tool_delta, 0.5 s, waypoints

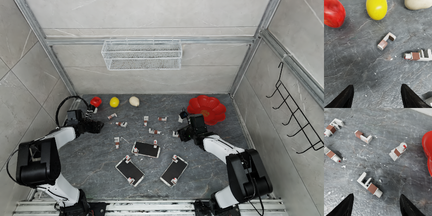R 121 789 503, -30 71 64, 89 -4 46, 67. L -390 801 553, 18 72 67, 97 -3 -24, 67. Camera 879, 0 76 65, 100 0 0

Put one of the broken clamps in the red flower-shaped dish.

R555408519548464446477 L547508546454463556477
